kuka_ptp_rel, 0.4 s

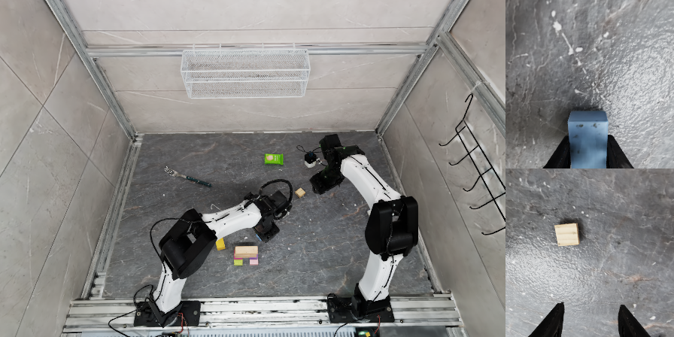R joints 11 111 92 -63 -3 -21, 397 -222 102, 13 8 -99, 53 -85 0, 48. L joints -51 116 81 -47 0 2, 258 -11 21, 8 -10 -99, -80 -60 0, 28. Camera -86 39 964, 55 -1 -83, -2 -100 0

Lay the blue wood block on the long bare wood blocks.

R: GRIP(48.7)
L: PTP_REL {A1 -0.35, A2 -13.78, A3 0.50, A4 -14.61, A5 2.87, A6 19.52}
L: GRIP(7.4)
